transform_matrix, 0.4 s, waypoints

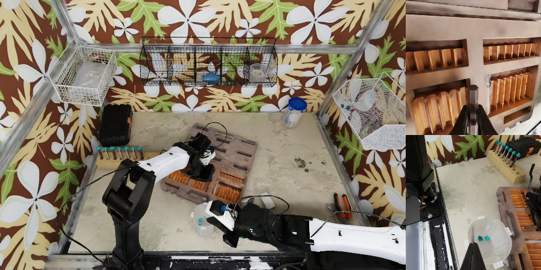R 103 38 193, 31 81 -50, 93 -36 0, 2. L 314 41 56, 3 -40 -92, -38 -85 35, 10. Camera -116 60 885, 63 0 -78, 0 -100 0
right matrix: 0.180 0.934 0.309 0.103 0.470 -0.358 0.807 0.038 0.864 0.000 -0.503 0.193; gripper: 0.002
left matrix: 0.924 -0.380 0.034 0.314 -0.337 -0.854 -0.396 0.041 0.179 0.355 -0.918 0.056; gripper: 0.010

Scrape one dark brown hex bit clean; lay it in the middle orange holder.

right gripper: 0.000
left matrix: 0.922 -0.384 0.044 0.319 -0.333 -0.848 -0.412 0.039 0.196 0.365 -0.910 0.048; gripper: 0.000
